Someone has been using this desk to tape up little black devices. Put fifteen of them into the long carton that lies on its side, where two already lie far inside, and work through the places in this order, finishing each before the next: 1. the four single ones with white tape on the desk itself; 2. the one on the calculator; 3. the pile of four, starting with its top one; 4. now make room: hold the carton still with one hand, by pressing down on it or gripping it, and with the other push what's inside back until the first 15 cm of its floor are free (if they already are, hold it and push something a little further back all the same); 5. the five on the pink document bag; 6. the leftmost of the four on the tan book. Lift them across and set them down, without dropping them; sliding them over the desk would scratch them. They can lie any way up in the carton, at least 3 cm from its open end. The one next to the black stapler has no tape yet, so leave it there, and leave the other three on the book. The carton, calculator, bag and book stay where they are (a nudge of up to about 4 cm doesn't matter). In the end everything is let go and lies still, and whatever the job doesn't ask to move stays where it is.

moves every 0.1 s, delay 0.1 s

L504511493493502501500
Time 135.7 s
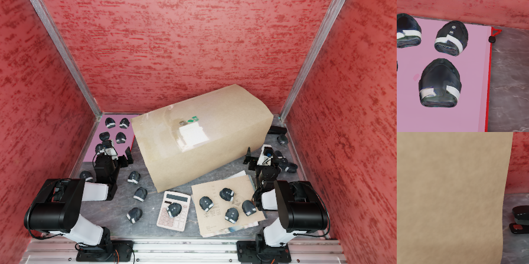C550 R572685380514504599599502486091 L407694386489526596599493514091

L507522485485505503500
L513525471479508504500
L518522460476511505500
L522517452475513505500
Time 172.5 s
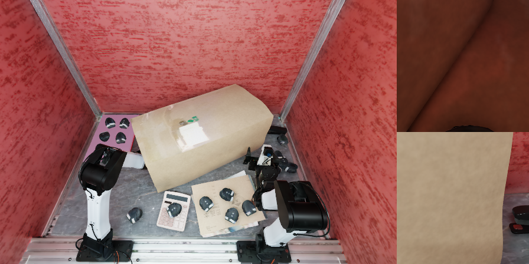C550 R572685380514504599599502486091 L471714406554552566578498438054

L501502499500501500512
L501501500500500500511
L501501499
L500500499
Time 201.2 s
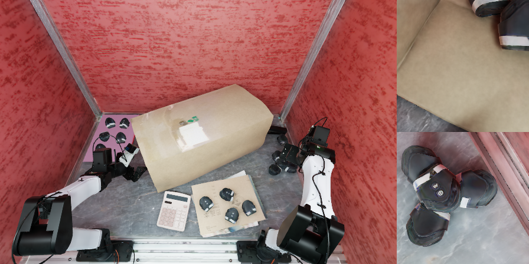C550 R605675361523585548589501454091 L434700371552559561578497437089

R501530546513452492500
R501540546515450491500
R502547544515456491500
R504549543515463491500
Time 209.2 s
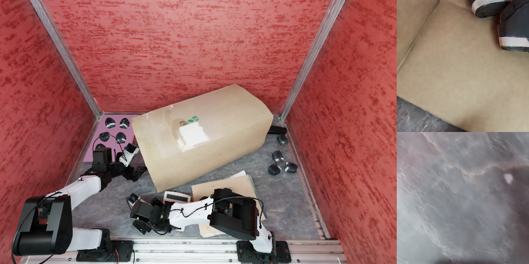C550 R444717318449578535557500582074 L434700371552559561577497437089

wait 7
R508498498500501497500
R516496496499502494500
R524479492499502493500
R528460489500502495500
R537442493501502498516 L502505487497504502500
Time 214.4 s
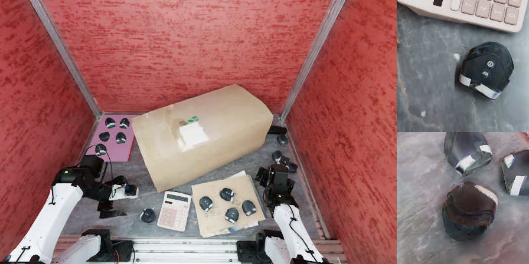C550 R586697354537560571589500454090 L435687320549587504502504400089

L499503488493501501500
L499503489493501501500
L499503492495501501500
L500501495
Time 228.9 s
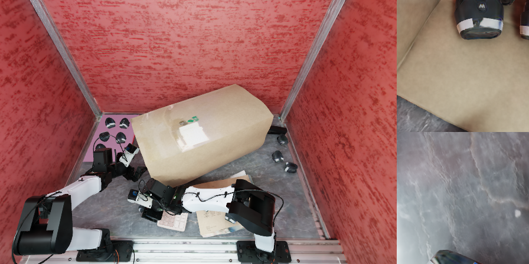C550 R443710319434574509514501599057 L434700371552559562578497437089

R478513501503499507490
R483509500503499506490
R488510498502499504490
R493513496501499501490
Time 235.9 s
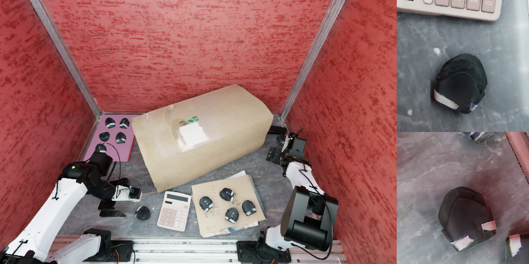C550 R600694376524573563594499465090 L436687317540591495491498400082

L499500498
hold
hold
hold
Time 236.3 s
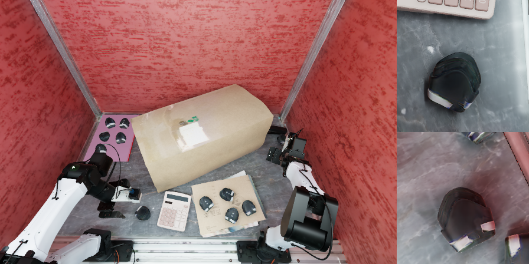C550 R600694376525573563594499465090 L436687317540592494490497401083

hold
R494508498493489500500 L506503506504505493508
R489516496487478500500 L512505511508510486508
R490521501481464501500 L514520517509511476505
R494528506477454503500 L513534520508510469500
R501534515480450504500 L512546519504503470500
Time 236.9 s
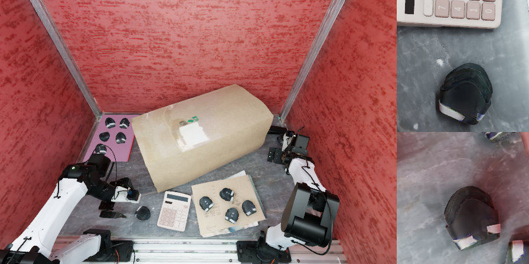C550 R601695379512580559599495486090 L437693319552585494485503401089

R502537520484448506500 L513550518502498473500
R505544525491465505500 L516544513501495482500
R509547529497482503500 L517537510502494489500
R499546517498491503500 L518528507503496494500
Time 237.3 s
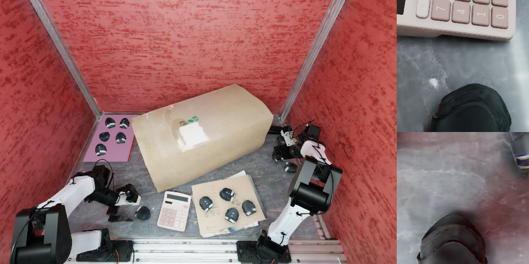C550 R608706389493586551598496520090 L439709320567574491488499401089

R494540511499494503500 L519523504502498495500
R490530506498494504500 L516518498499499496500
R485529500496494505500 L513515492496500496500
R484527496495494506500 L509509492496499496500
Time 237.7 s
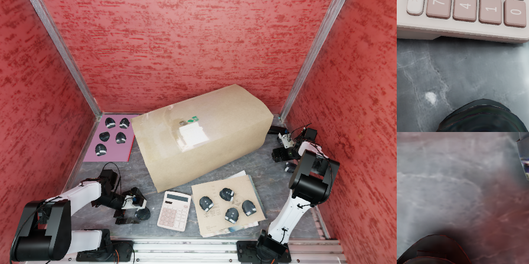C550 R609713392492586550598496522090 L443716319567574490486500401089

R485523495495495505500 L507504494496499496500
R486519495496495505500 L506501496497498496500
R487518495496496505500 L506500496497499496500
R487519494496496505500 L506500496497499496500
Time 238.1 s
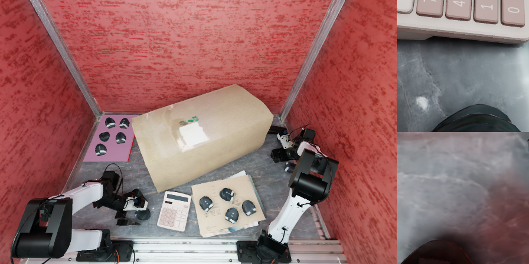C550 R608714392492586550597496523090 L444717319567574490486500401089

R487519494495496505500 L506500495497499496500
R488517494496496505500 L504500495497499496500
R491512495497497504500 L503500496498499498500
R495505495498499502500
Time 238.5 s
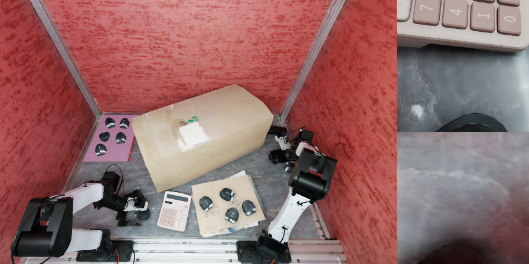C550 R606718391487587548597500526090 L445717318569572489486498401089

R498501497
hold
hold
hold
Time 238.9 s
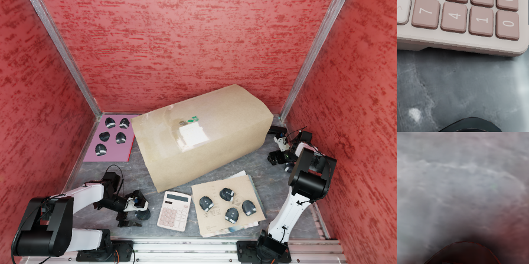C550 R605719390486587547597501526090 L445717318569571489487497401089

hold
hold
R500499501500500500460 L499500501501500500460
R500499501500500500460 L499500501500500500460
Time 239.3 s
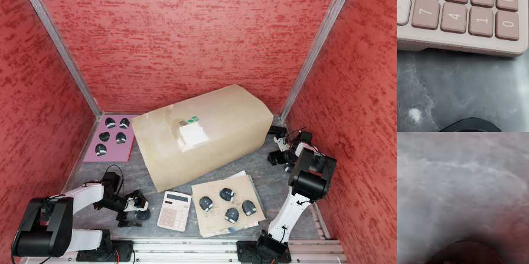C550 R605719390486587547597501526063 L445717318569571489487498401064

R500499501500500500460 L499500500500500500460
R501499501500500500460 L499501500500500500460
R501498501500500500460 L499500500500500500460
R502498502501500500460 L499500500500500500460
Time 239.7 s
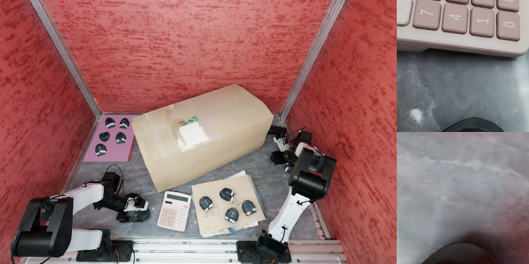C550 R605719390486588546596502526055 L445717318570571489487498401057

R502498502
R502498502
R502498502
R502498502
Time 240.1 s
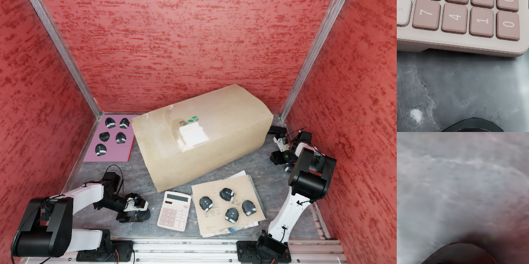C550 R605719390486588546596502526055 L445717318570571489487498401057

R502498502
R502498502
R502498502
R501498502
R501499502
R501499502
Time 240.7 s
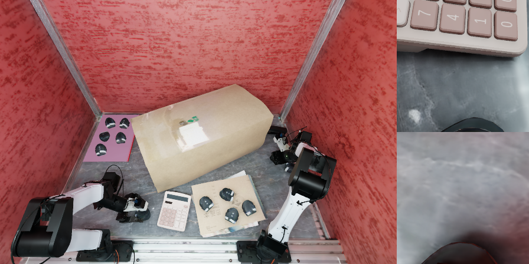C550 R605719390486587546596502527055 L445717318570571489486498401057

hold
hold
hold
hold
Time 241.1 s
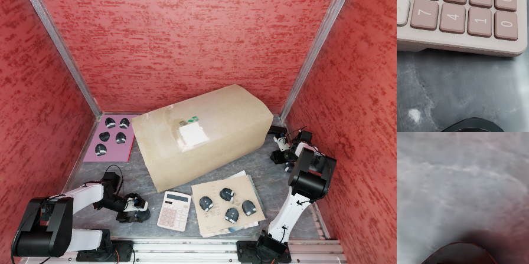C550 R605719391486587547596501527055 L445717318570571489486498401057

hold
L500496496497500500490
L500491492495500500490
R500494499501500499490 L500485491496501500490
R500488499502500498490 L499481494499503500490
R495473495504507504490 L499474505500497499490
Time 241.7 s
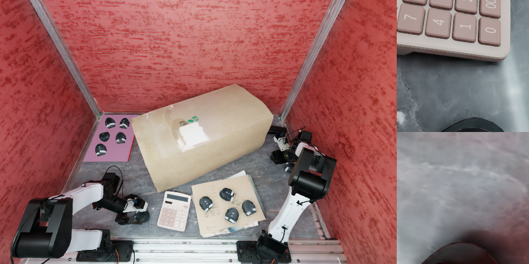C550 R605718391486587547596501526055 L445713315570570485486493401057

R491459490505514510490 L499470513499490497490
R479452475503520515490 L496467539503476493490
R470453462500524518490 L493466561507464490490
R455466448496519514490 L491472567508463489490
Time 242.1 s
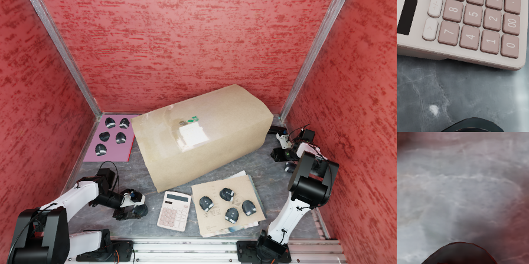C550 R601707387485583553599509514055 L443707323573569500504495400057

R444478442493513509490 L490477567509467490490
R433486442493502503490 L491483560507473491490
R429490445493495499490 L492487556507476493490
R430493448496488495490 L494490554507479494490
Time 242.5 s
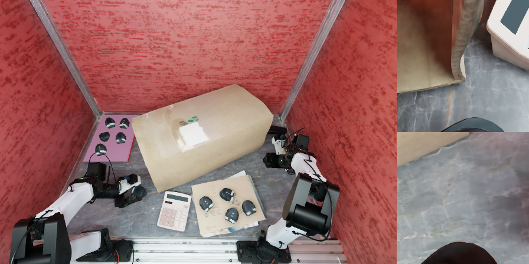C550 R580699371481584551598515511055 L440703339573563525534498406057

R431496449497484492490 L496491554507480495490
R431498450499479490490 L498493556508481496490
R432498451501476489490 L500493559508481497490
R434499454503473489490 L504495561508481497490
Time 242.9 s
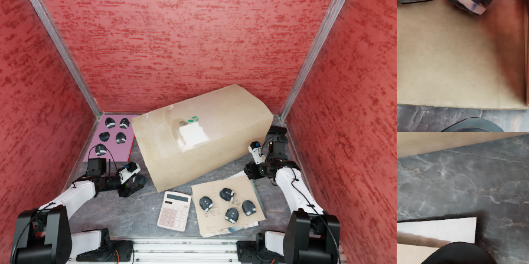C550 R554696357474585547592507538055 L439703353570559539550497413057

R434500457503471489490 L507496563508480497490
R434501461504470490490 L514499562507482499490
R433501463504470490490 L518499562507483500490
R432501465503472491490 L524501554506487503490
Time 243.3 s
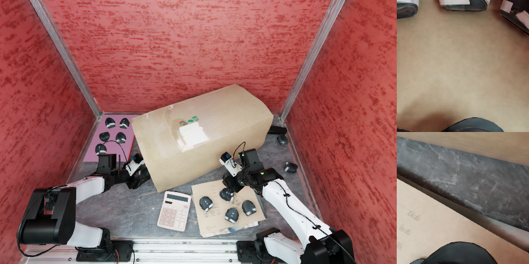C550 R527694343463585538569498572055 L444710364565561544561492421057

R430499469503474492490 L526503547505491505490
R428498474503479493490 L528497541506494504490
R426497476503482494490 L529493538507496503490
R424497478503486496490 L526489534508496501490
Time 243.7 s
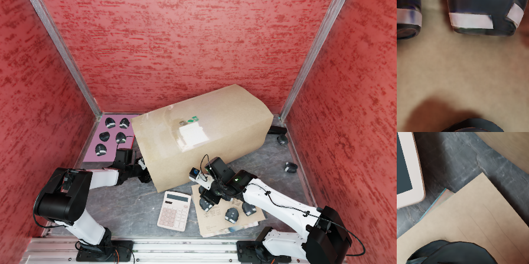C550 R498695329459589522537494593055 L454715373561566543563492423057

R422497480503489498490 L525488531508497501490
R420499482504493500490 L520492527507497502490
R418501482504496502490 L517496524505497503490
R415506483501500506490 L516496521506499502490
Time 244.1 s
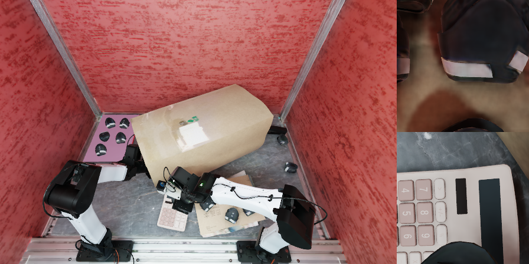C550 R474696322458589516523494597055 L460715377560567543563493423057

R414509484499504508490 L516495519506500502490
R425518490496509510490 L513495515506500501490
R436524494494512511490 L510495513505499501490
R461529501497510507490 L507496511505499500490
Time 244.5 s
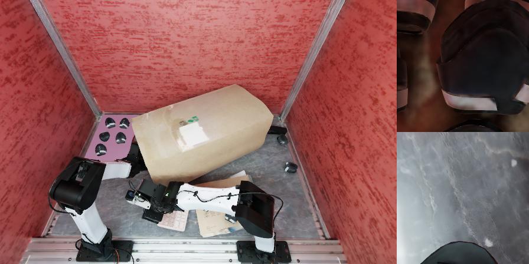C550 R449704316453587512523499597055 L462715379560568543562494422057

R477530506501506504490 L507495511505499500490
R488524506502503503490 L507495510505499500490
R493520504503502503490 L507495511505499500490
R500521502502503500490 L506496510505499500514
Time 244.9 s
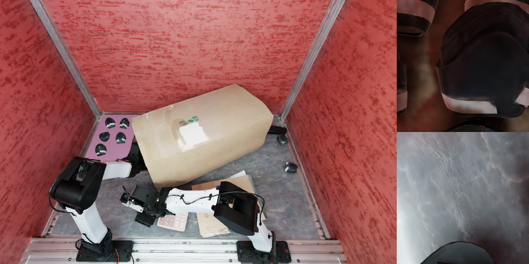C550 R443712317451586512526501596055 L463715380560567543562495422057

R506525501501503497490 L504496508504499500512
R507520500501503496490 L501495505503499500511
R506514500501503497490 L499494504
R505508501501502498490 L499493504
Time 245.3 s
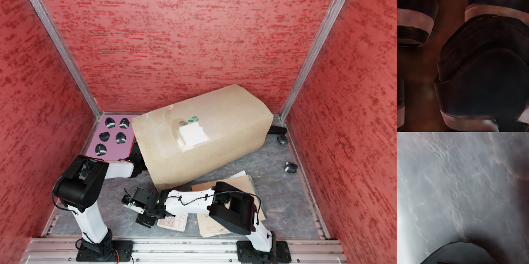C550 R444717317453587512526501596055 L464716381559567545563497422068

R504507501 L499494503
R504507501501502499490 L499495502
R504507501502502499490 L499496501
R504507501501502499521 L499496501
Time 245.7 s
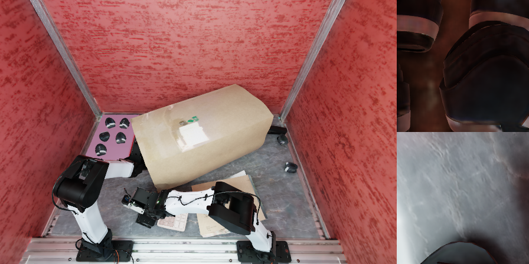C550 R444717317453587512527501596055 L464715381559567546563498422068

R503504500501502499521 L499496500
R500501500501501500520 L500496500
R501501500 L500497500
L500497500
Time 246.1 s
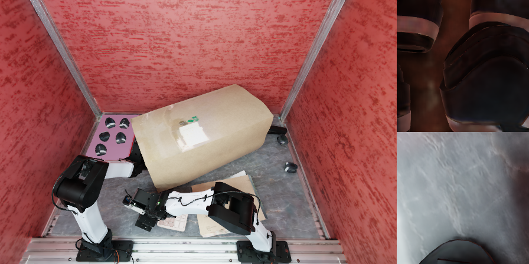C550 R445718317453587513528500596075 L464715381559566546563498422068

R502501500
hold
hold
hold
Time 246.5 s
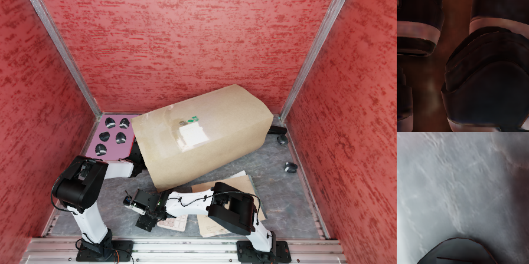C550 R445719317454588514528500596075 L464714382559566546563498422068

hold
R507496498499500497500
R515492496498500494500
R523474496500500493500
R527454497501500494500
R536435504506504498514
R544426510509507500514
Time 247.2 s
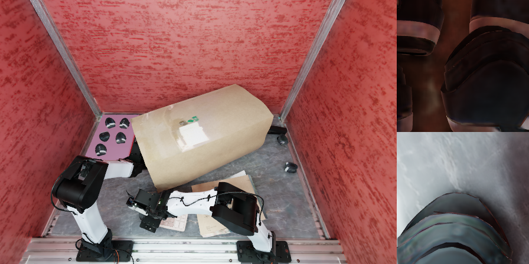C550 R453713315461591514529498596082 L464714381559566546563498422068

R562438520512514500508
R579457527512520498500
R591478533511526496500 L499494496503503497500
R593485539512530497500 L498487492505505495500
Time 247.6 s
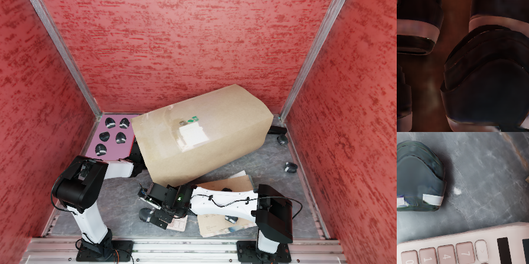C550 R473697320463588529542488590089 L464714381560566546562498422068

R591489540512533500500 L484484476505507493500
R590490540513534501500 L470485462503507492500
R589492541513538503500 L458486446500507495500
R588493541513541504500 L454485438498507497500
